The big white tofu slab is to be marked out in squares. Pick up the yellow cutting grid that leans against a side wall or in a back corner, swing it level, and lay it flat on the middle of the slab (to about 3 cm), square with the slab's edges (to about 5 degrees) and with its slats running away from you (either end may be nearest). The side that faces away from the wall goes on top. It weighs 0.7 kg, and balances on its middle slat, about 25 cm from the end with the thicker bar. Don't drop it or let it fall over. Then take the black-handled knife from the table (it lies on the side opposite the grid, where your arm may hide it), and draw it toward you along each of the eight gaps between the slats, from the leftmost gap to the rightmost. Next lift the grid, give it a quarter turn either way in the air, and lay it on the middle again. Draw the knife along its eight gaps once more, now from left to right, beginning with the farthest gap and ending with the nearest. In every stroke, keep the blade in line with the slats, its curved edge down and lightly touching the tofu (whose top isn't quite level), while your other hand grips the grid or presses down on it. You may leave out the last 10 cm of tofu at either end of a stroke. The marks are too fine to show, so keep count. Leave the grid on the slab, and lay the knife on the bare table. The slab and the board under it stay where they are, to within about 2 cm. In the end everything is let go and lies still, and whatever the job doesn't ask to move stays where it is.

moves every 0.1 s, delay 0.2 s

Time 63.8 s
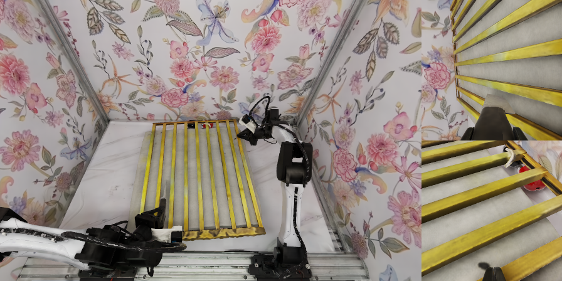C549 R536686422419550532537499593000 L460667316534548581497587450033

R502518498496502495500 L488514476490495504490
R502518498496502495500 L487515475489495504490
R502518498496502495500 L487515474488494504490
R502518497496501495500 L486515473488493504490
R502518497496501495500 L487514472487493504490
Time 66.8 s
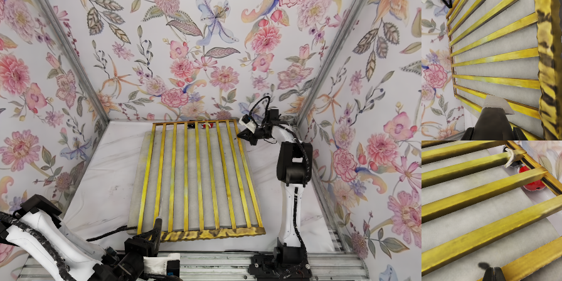C549 R536686422419550532537499593000 L461655295533554577494583444033

R502518498496501495500 L508495510503504498490
R502518498496502495500 L509490522504504497490
R502517498496502495500 L508486530504505496490
R502518498496501495500 L509487532503504495490
R502518497496501495500 L511489529502505496490
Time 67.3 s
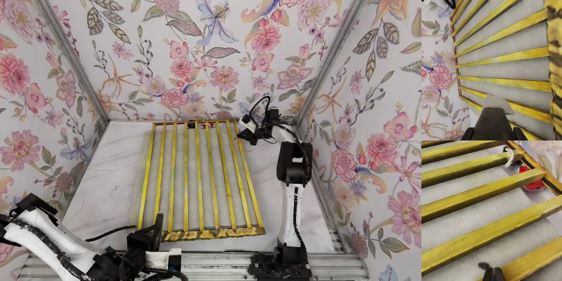C549 R536686422419549532537499593000 L461655301534552579493585447033

R502518498496502495500 L517491526502507495490
R502518498496502495500 L521492525501508494490
R502518498496501495500 L525491526501510492490
R502518497496501495500 L530489527500512491490
R502518498496501495500 L533487530502513489490
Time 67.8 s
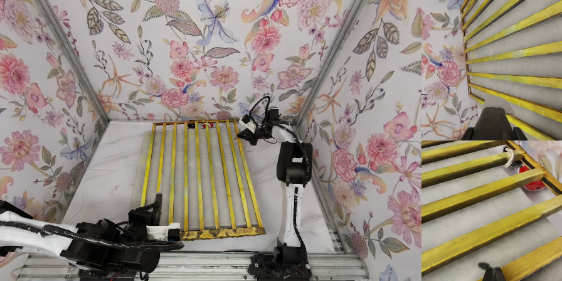C549 R536686422419549532537499593000 L459653316532548582494587451033

R502518498496502495500 L536485533503514488490
R502518498496502495500 L538482531504515487490
R502518498496501495500 L537478533506514485490
R502518497496501495500 L535474535507513484490
R502518498496502495500 L532474539508511484490
